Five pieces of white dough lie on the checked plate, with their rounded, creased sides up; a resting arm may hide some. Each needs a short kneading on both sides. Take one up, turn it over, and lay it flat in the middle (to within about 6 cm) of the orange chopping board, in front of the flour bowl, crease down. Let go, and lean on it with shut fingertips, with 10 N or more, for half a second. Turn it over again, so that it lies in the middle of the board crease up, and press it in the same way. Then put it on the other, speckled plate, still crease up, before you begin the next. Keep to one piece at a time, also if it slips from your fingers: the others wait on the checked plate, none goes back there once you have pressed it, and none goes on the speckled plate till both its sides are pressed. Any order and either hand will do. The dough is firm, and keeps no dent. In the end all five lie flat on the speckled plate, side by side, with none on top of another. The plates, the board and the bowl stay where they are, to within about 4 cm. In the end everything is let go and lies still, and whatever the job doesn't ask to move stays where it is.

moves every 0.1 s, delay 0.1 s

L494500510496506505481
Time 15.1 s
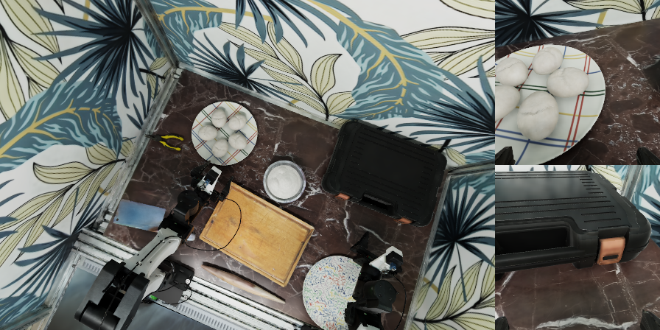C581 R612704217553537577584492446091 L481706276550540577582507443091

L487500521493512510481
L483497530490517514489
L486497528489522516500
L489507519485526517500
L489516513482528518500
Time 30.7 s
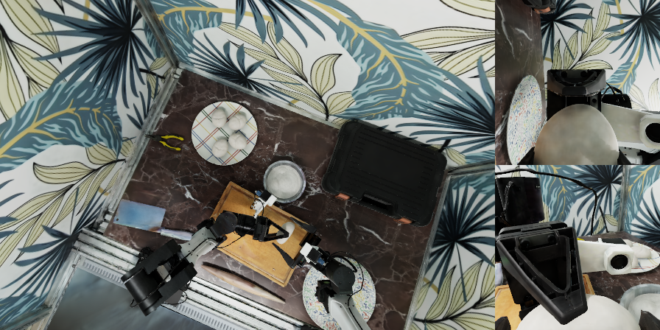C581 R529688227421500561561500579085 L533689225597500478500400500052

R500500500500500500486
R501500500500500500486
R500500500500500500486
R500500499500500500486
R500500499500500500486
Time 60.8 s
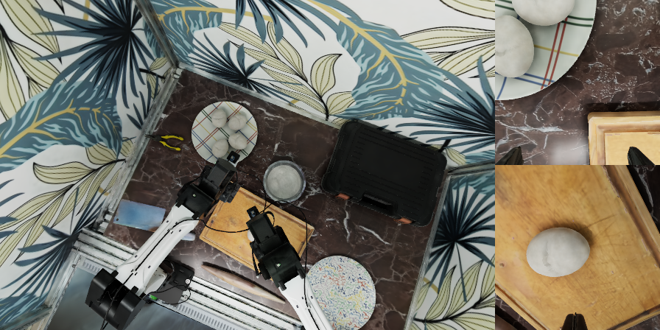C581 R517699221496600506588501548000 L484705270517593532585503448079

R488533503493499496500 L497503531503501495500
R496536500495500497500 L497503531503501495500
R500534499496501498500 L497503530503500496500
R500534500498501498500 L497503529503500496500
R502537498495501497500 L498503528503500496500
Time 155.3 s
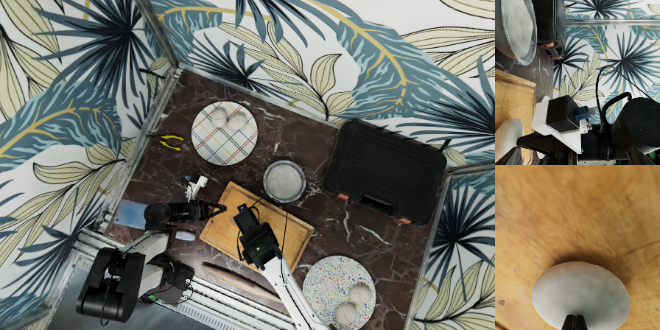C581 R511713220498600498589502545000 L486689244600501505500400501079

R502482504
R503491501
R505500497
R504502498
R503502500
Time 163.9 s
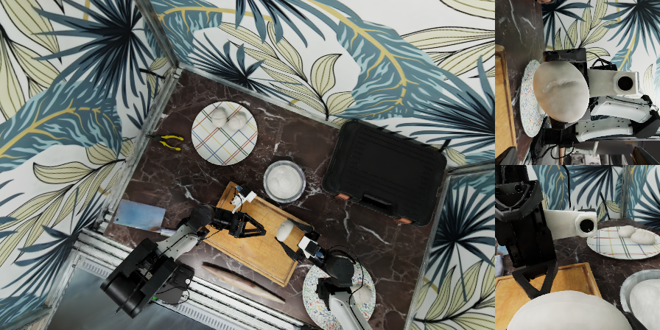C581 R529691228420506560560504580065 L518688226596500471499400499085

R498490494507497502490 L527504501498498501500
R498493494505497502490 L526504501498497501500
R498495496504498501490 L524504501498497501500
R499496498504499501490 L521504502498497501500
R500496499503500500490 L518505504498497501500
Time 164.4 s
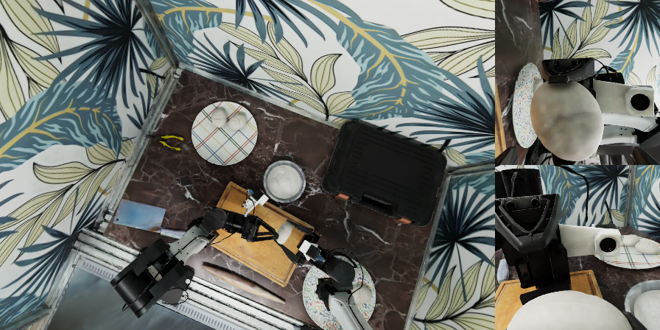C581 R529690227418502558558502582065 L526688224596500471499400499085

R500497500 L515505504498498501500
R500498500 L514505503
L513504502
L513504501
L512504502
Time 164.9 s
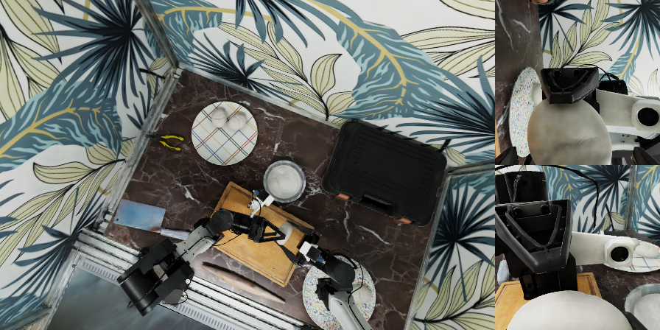C581 R529689227418501558558501582065 L530688224596499472499400499085

L510505503
L507505503
L505505503
L505505502
L505505502
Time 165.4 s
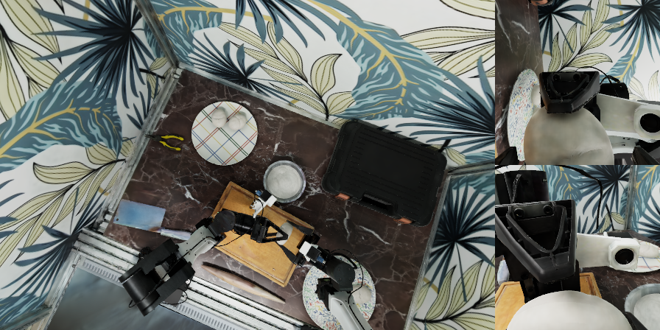C581 R529689227418501558558501582065 L532688224596499473499400499085

L505505502
L504504502
L502501501
hold
hold
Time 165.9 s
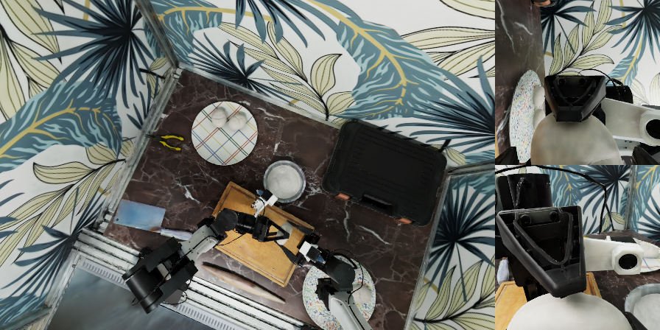C581 R529689227418501558558500582065 L533689224596500473500400500085

L500500500499500500493
L500499500500500500493
L500499500500500500486
L500500500500500500486
L500499500500500500486
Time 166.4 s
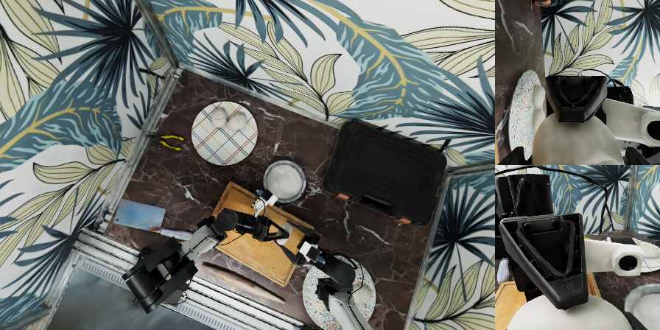C581 R529689227418501558558500582065 L533689224596500473500400501068

L500499500500500500486
L500499500500500500486
L500500500500500500486
L500500500500500500486
L500500500500500500486
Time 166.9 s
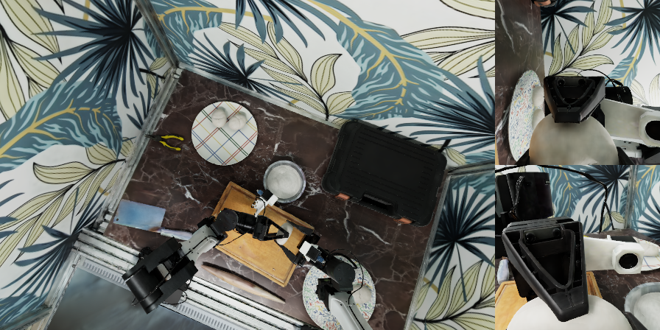C581 R529689227418502558558501582065 L533689224596500473500400501056

L500500500500500500493
L500500500500500500493
L500500500500500500493
hold
hold
R501498501501500500528
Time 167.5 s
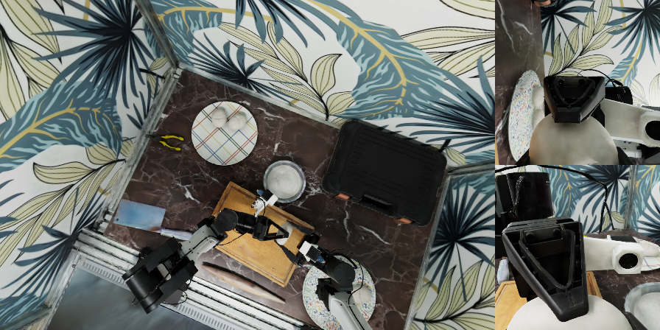C581 R529689227418502558558501582065 L533689224596500473500400501055

R501498500501500500528
R512499492501500500519
R523503485 L500497500
R529509477491502495500 L494498502507500505490
R527513473484503491500 L488499503512501512490
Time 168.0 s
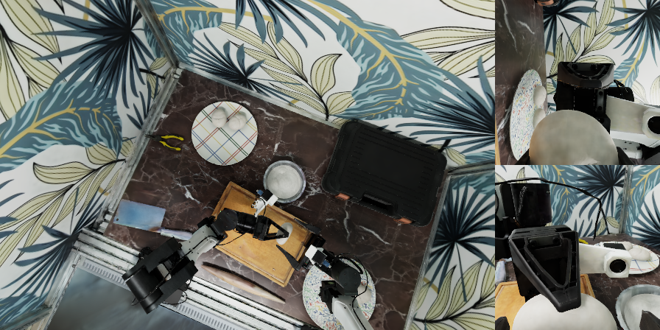C581 R535687224421500561561498579090 L533691224596503473503400502055

R519517470478504487500 L482499504517502516490
R516530470472505486500 L479500505520503518490
R514547470466507486500 L477512503520504521490
R514556471462509486500 L475524499518504525490
R512554472462509485500 L474529496517504526490
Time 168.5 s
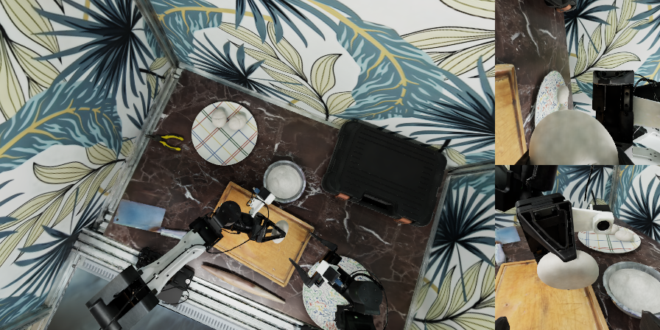C581 R542683216427518565566497575090 L528687226594523475519404482055

R512546473464510484500 L473528496518504526490
R511538475466510484500 L475525495519504525490
R509535474467510484500 L476522494520504524490
R508534474467509484500 L478521493520504523490
R508532474467510483500 L480520493520505522490
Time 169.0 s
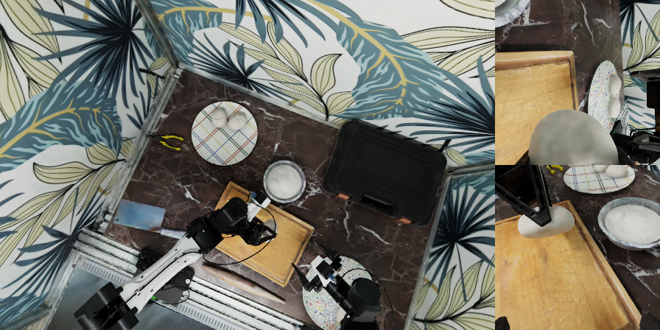C581 R546692210442551563576506565090 L521697225581556481547420463055

R509528475468510483500 L482519496520504522490
R510525476469510483500 L484518498521504522490
R511524477468511483500 L485517500521503521490
R510525478467512483500 L486518501521503521490
R509523477467512483500 L486519503520502522490
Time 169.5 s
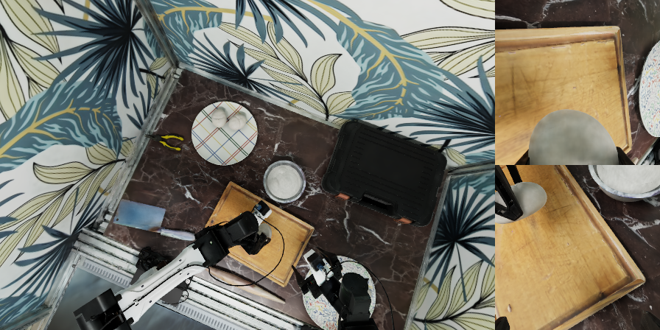C581 R547696206462579549584507554090 L516706221560580494563448442055

R510521477468513483500 L487521504520502522490
R510518478469512483500 L488522506519501523490
R510517478471512484500 L488521506518501521490
R509515479475510486500 L489516507515501517490
R509514478478508488500 L490512508513500514490
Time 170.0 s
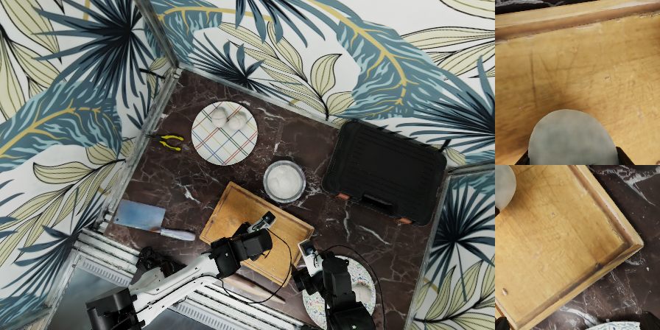C581 R548699205480593531590505543090 L514714220540591508570475432055

R508511480481506490500 L492509509511500511490
R506510482482505491500 L494508507509500510490
R504509483483505492500 L495508506508501510490
R503509483484505492500 L494509505508501510490
R503509483484504492500 L495508504508501509490
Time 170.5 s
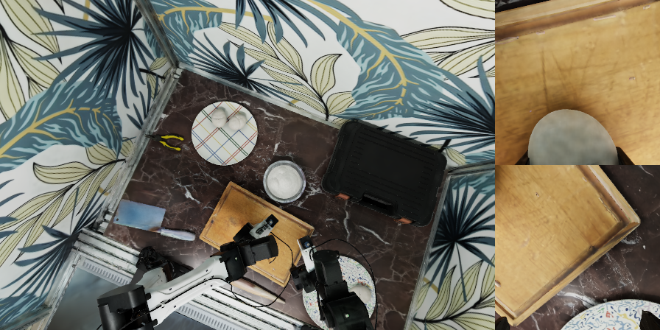C581 R549700203491598519593502536090 L513718221529594519571492430055

R504508484486503494500 L494505504506500508490
R504507485488502495500 L494502504504500506490
R504507485490502496500 L493502504502500505490
R503507486491501497500 L493502503501500504490
R502507487491501497500 L493502503501500504490
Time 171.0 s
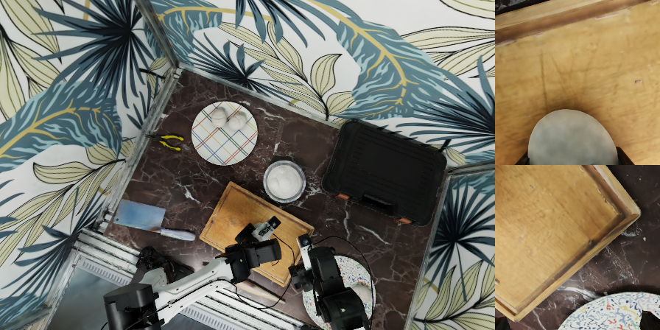C581 R550700202494599515594500534090 L514719222526594523571497429055

R501506488492500498500 L493502503501500504490
R501504491494500498500 L494502502501500504490
R501501493496500499500 L495502501
R501500497 L496501501
L497501500
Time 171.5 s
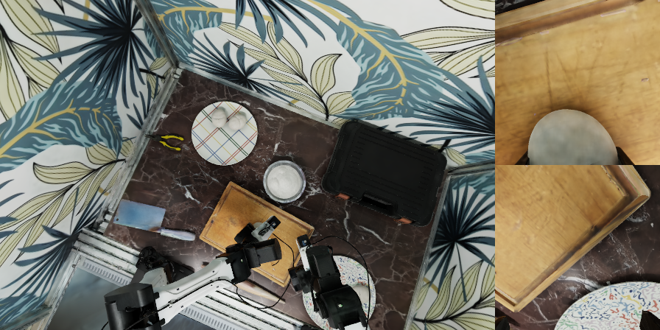C581 R550702199496600508594501533090 L513719222524594523571500429055

L498501500
hold
hold
hold
R499500501501500500493 L499501499500500500528
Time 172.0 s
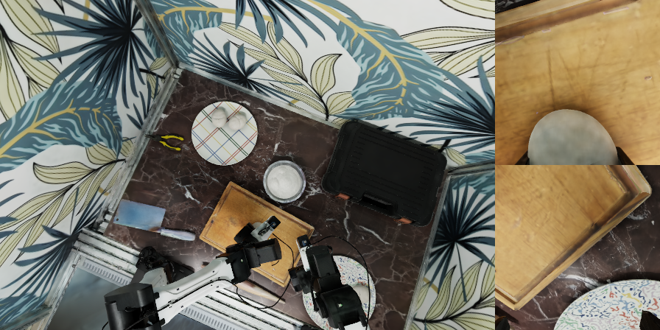C581 R550702199497600507594501533090 L512719222523594524570501429055

R499500501501500500493 L499501499500500500528
R499500501501500500486 L498493497500500500519
R499500501501500500486 L496485496
R500500501501500500486 L493472493
R500500501501500500486 L493459491
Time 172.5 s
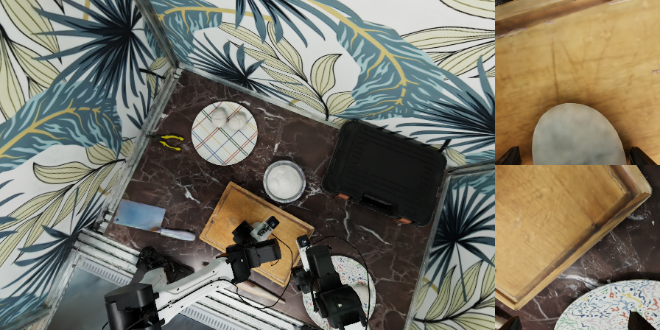C581 R550702199497600508594501533072 L510719222520595523570502429081

R500500500501500500486 L493452501501501495500
R500500500500500500486 L490454513501501495500
R500500499500500500486 L487465525501503496500
R500500499500500500486 L485473532500505497500
R489502505499500500486 L487480533500507497500
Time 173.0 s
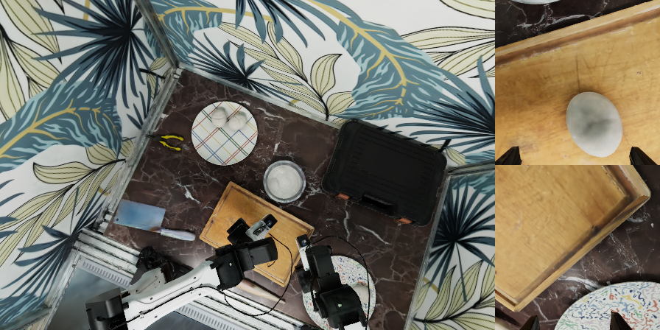C581 R550702200497600508594501534043 L506704228523594526570502429081

R478504512499500500486 L492482533500509496500
R468503519498500500486 L495483534501510494500
R465501522498501500486 L497485535502510493500
R466498522498502500486 L499488536502511493500
R468497519497503499487 L502490537502511492500
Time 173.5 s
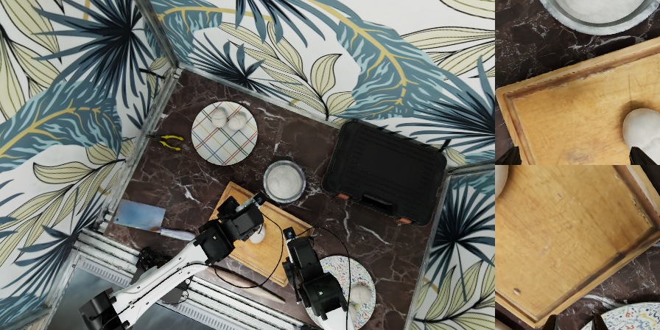C581 R539703206496600507593501536020 L500701243524594526568503426081

R470496516496503498489 L505492539502511492500
R470497515495502498492 L505495539502511492500
R471498514495502498495 L506495539503511492500
R471499513495502498500 L506495539503511492500
R471502512494502497500 L506495539503511491500
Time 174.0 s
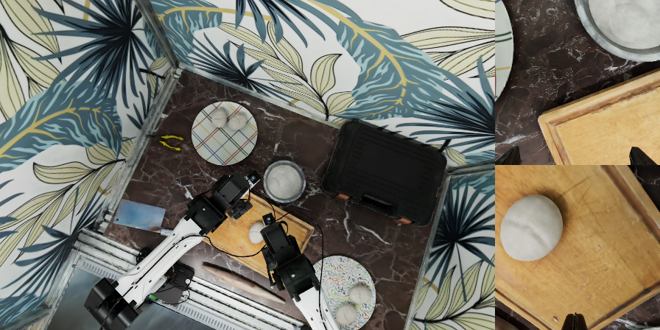C581 R525701215496600507594502535000 L496701259528593524562502422081

R471505512494502497500 L506495540503510491500
R474513511494502497500 L505496540504510491500
R479521508493502496500 L506496540504510491500
R489527502494501496500 L505497539504510491500
R497530499495501497500 L505497539504510491500
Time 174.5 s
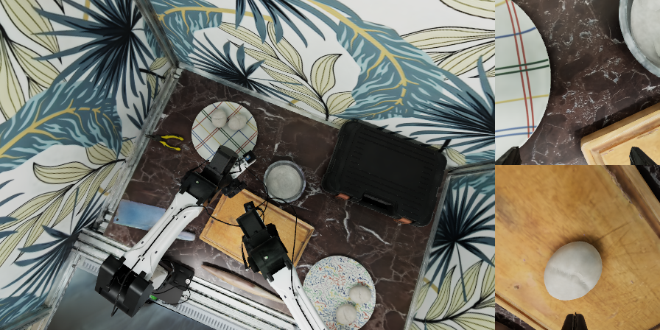C581 R512704222497600504594502534000 L494703275533591524557501418081

R502529497497501498500 L505497539504510491500
R502529499 L505497539504510492500
R504534496496501497500 L505498538504510492500
R506537493493501496500 L504499537503510492500
R509542489490500494500 L503500534502509492500
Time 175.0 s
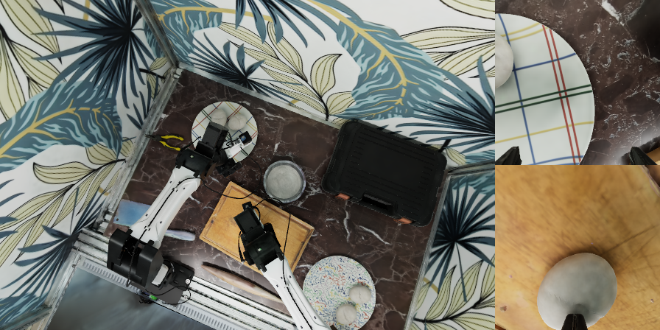C581 R512713221499600500594501534000 L491705293539589524550502414081

R512552484486500492500 L502500533502509492500
R514556481485500491500 L501501531501509492500
R515560478483500490500 L501501530501509492500
R515559479483500490500 L501502530501509492500
R515559479484500490500 L501503528501509493500
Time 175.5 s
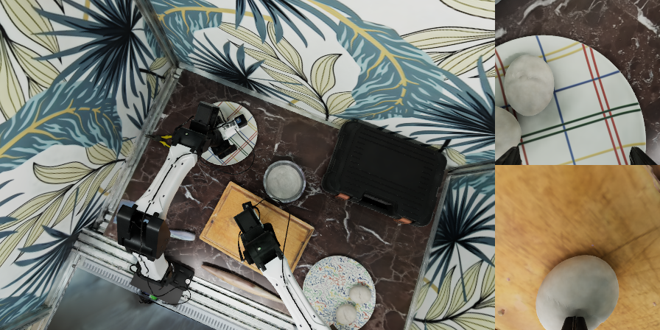C581 R512713221499600500594501534000 L489708308544587524545502411081

R515559479484500490500 L502502527501509493500
R515559479484500490500 L502502526501509493500
R515558479484500490500 L501502523500509492500
R515558479484500490500 L501503521500509492500
R512545485488500493500 L502502511499507493500
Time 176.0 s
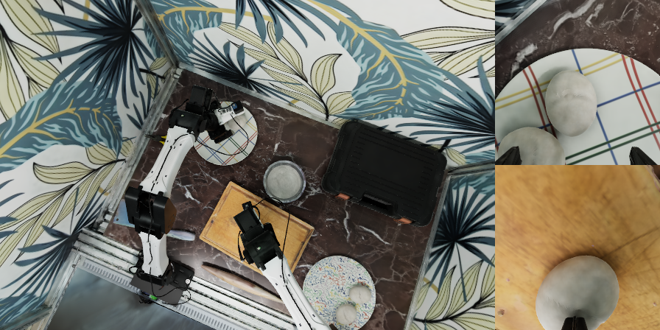C581 R512714221499600499594501534000 L487710321548585523538504408081

R508532491492500495500 L505500502498506494500
R507530492493500496500 L507498495498505494500
R505520496496500497500 L509495496499504494500
R503511499498500499500 L508496497499503494500
R502504501500500500500 L508496497499502494500
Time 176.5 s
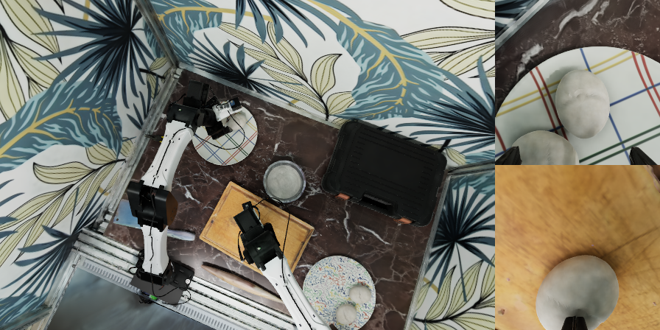C581 R512713221499600499594501534000 L486711322549584521536503407082

R501502502 L507497498499502495500
R501498502502500501500 L505498499500501497500
R501494502505500502500 L502499500
R501491502506500502500
R501488503507500502500
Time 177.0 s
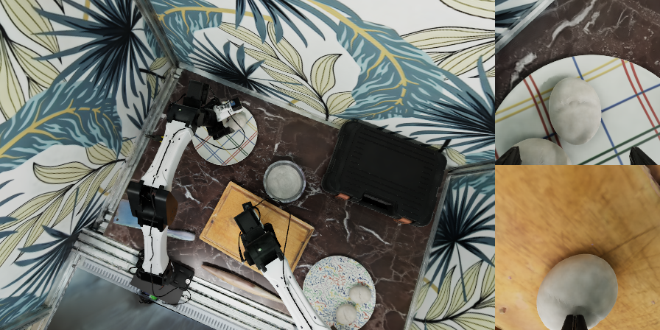C581 R512713221498600501594501534000 L488710321553582519534500406082

R500486504507500502500
R501486501509500503500
R502486497511500504500
R503486495512500505500
R500487500510501504500
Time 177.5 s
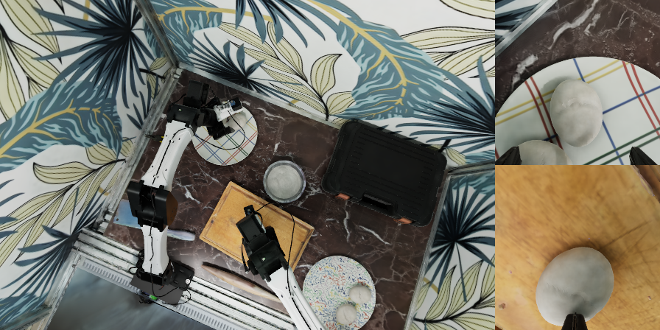C581 R513711219497600508594500534000 L488710322554582520534501406082

R498489506508501504500
R497492508506501502500
R499495504504500501500
R501495502
R501495501
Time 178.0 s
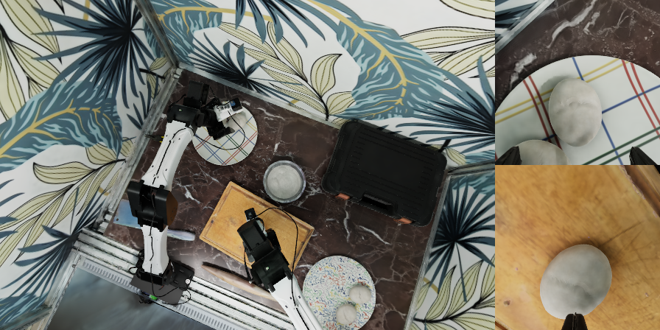C581 R512710220494599514594501534000 L488711321554582519534500406082

R501494500
R500494501
R500497500
hold
hold
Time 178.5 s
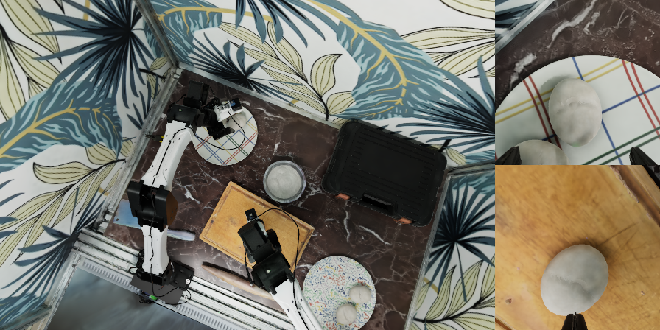C581 R512708220494598516594500534000 L488711321554582519534500406082

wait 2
R500504501499500500540
R500507501499500500540
R499509502499500500540
R499512502499500500540
R499514503499500500536
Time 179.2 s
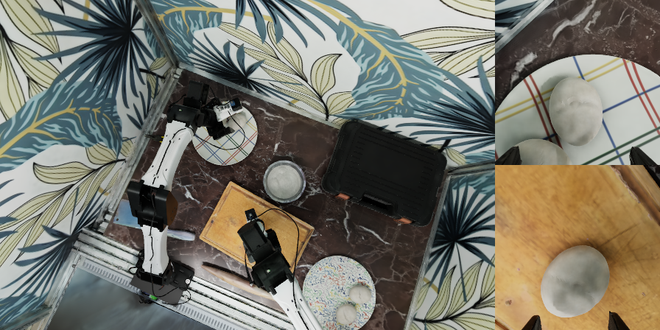C581 R512708220493598517594501534055 L488711321553582520534500406082

R499516503498500500517
R499520503
R499524503
R500528503
R500528503497500499500
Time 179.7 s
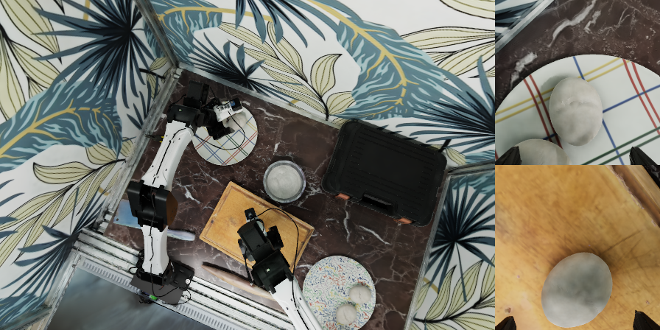C581 R512710221492598518594501534081 L488711321553582520534500406082

R500526503497500499500
R500524503
R500524503
R501525502497500499500
R502523501497500499500
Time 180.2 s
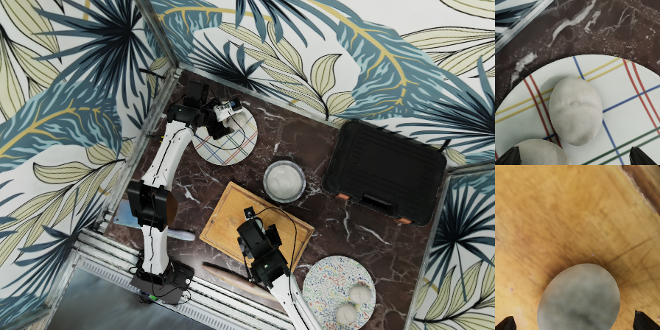C581 R511715222492598519594501534081 L488711321553582520534500406082

R502519501497500499500
R502516501497500499500
R502515501497500499500
R502515501496500498500
R503515500496500498500
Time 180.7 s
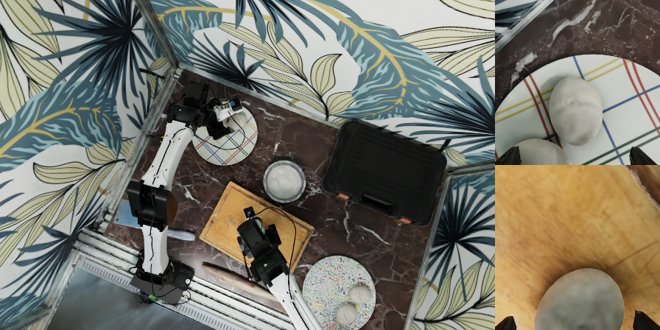C581 R511716222492598519594501534081 L488711321553582520534501406082

R502513500497500499500
R500504501
R499499501
R499498502
R500498502
R500498502
R500498502
R499498501
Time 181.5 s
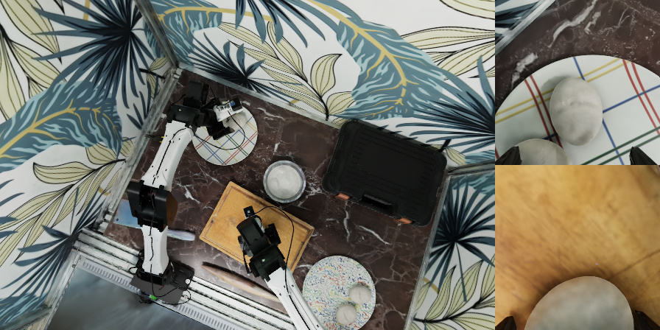C581 R512721222494599516594500534081 L488710321553582520534501406082

R499498501
R499498501
R499498501
R499498501
R499498501500500500493
R499499500500500500493
R500500499500500500486
R501501498499500499486
R501501498499500499486
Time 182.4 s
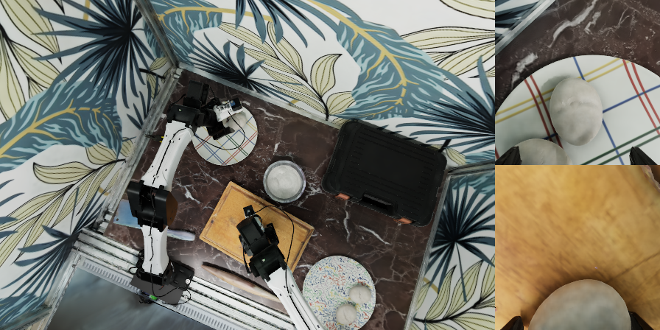C581 R511720222494598517594500534064 L488710321553582520534501406082

R501501498499500499486
R501501498499500499486
R501501499500500500486
R500501499500500500486
R500501499500500500493
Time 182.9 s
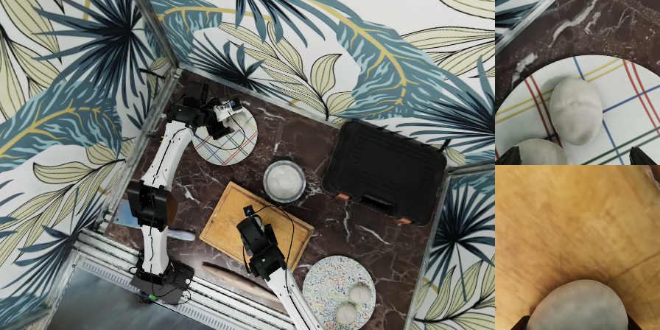C581 R511720222494598517594500534059 L488710321553582520534501406082

R501501499499500500493
R501501499499500500493
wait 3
R500488499500502500490
R500476499500503500490
R510470495500504500490
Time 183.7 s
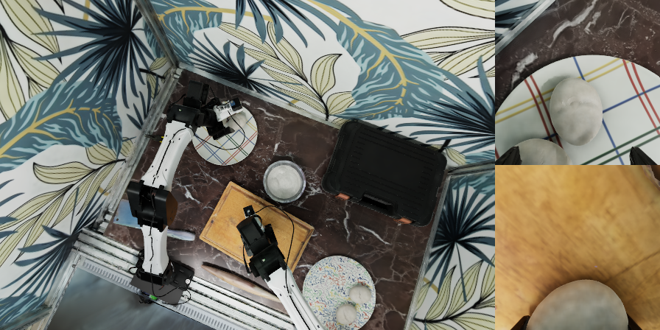C581 R511719222494599516594500534059 L488710321553582520534501406082

R520466493501505501490
R531469487502506501490
R538470484502507501490
R539476482502506501490
R537481483502506501490
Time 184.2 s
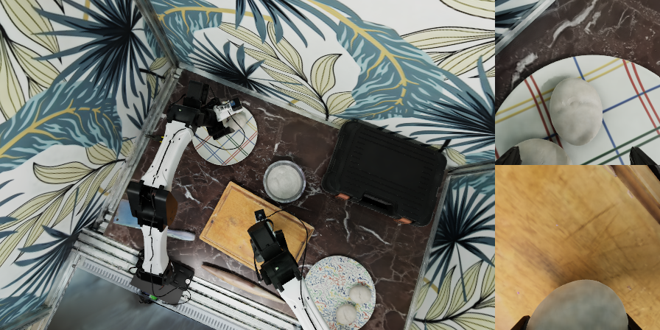C581 R520712218496599515596500528059 L488710321553582520534501406082

R536486482502505501490
R536486483503504501490
R536487484504503501490
R535487485504503501490
R535489486504503501490
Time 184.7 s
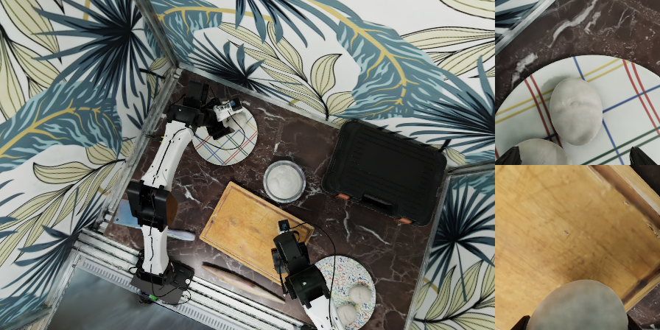C581 R536709209498599513598499520059 L488710321553582520534501406082

R534490486504503502490
R535492486504503502490
R534493486504503501490
R534495486504502501490
R533496486504502501490
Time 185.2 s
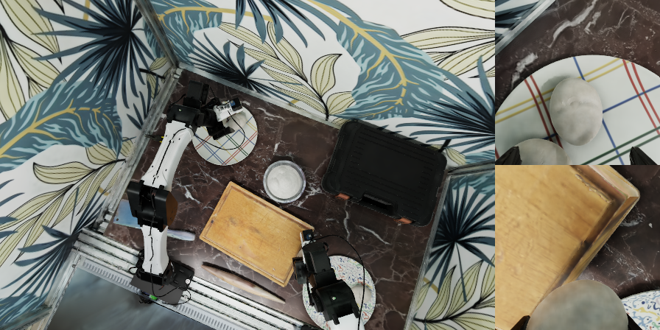C581 R552708202499599513599500513059 L488710321553582520534501406082

R534497485504502501490
R534497486504502501490
R534498486504502501490
R534500486504501500490
R533502486504501500490
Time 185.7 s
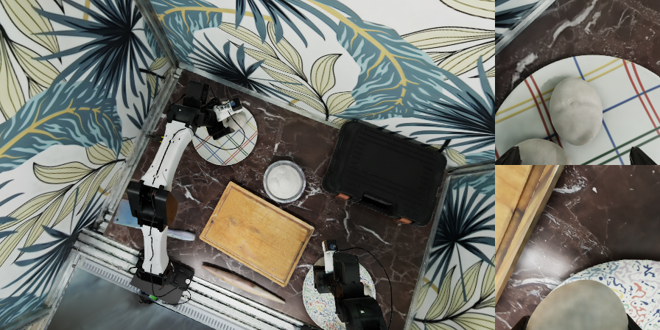C581 R567708195499599513600500506059 L488710321553582520534501406082

R533503486504500500490
R532505486504500500490
R532506487504500500490
R530510488504500500490
R526512491504500500490
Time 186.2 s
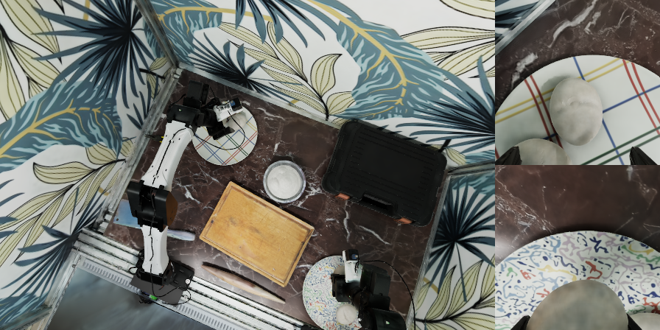C581 R582712187500599513600500499059 L488710321553582520534501406082

R518510495504499500490
R508512501505497500490
R502513505505497500490
R499515505504497500490
R500511505503498500490
